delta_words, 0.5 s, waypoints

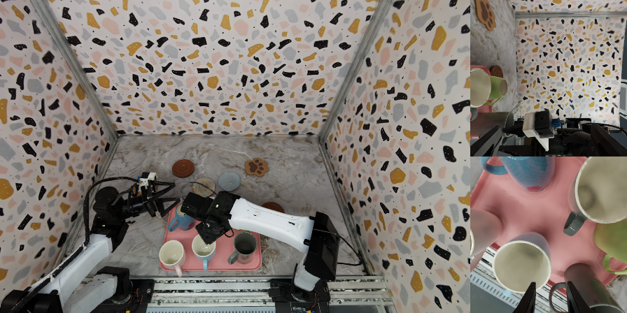R -59 731 284, -14 98 16, 79 1 62, 32. L -189 633 373, 92 0 38, 0 -100 0, 91. Camera 886, 2 76 65, 100 -2 0

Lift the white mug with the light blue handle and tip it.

R left 3 down 3 near 2 tipaway 0 close 1 L right 0 open 1
